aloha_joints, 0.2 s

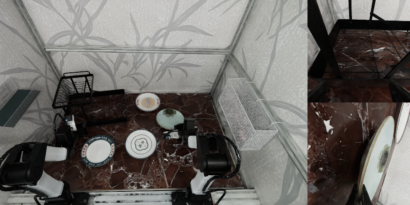R joints 0 97 36 18 -13 -102, 396 -267 40, 71 23 -66, 63 20 75, 6. L joints 5 90 21 47 -4 -4, 385 348 90, 92 15 -37, 18 -98 4, 95. Camera -136 -85 902, 66 -3 -75, -2 -100 3
[0.083, 1.575, 0.365, 0.826, -0.077, -0.077, 1.00, 0.001, 1.693, 0.622, 0.321, -0.235, -1.781, 0.06]

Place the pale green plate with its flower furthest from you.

[0.083, 1.575, 0.365, 0.826, -0.077, -0.077, 1.00, 0.007, 1.710, 0.611, 0.389, -0.256, -1.788, 0.00]
